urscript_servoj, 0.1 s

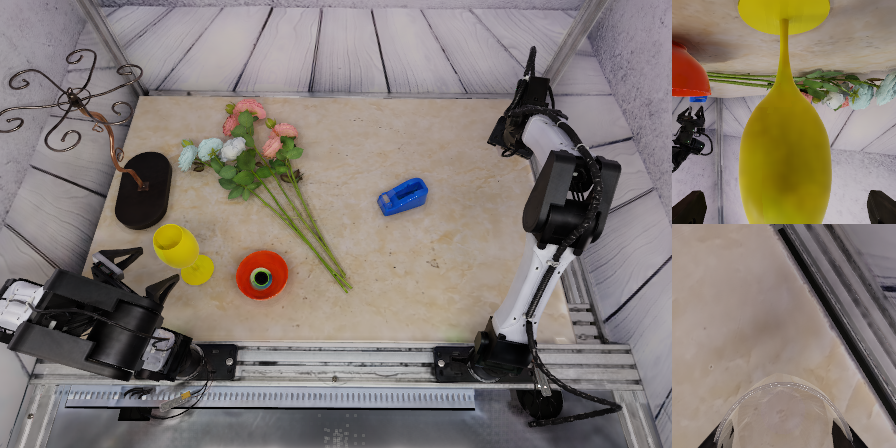R joints -10 126 98 -31 10 15, 525 -438 71, 47 -28 -84, -50 -87 1, 59. L joints 75 75 37 -86 58 -52, 159 353 141, 75 -51 -43, 56 83 -1, 94. Camera -110 -1 846, 46 0 -89, 1 -100 0
servoj([-0.1823, 2.1922, 1.7077, -0.5466, 0.1713, 0.2675]) # right
rq_move(96) # right
servoj([1.3153, 1.3038, 0.6438, -1.5067, 1.0056, -0.9093]) # left
rq_move(2) # left

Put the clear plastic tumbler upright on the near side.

servoj([-0.1834, 2.1860, 1.7000, -0.5367, 0.1705, 0.2670]) # right
rq_move(207) # right
rq_move(0) # left
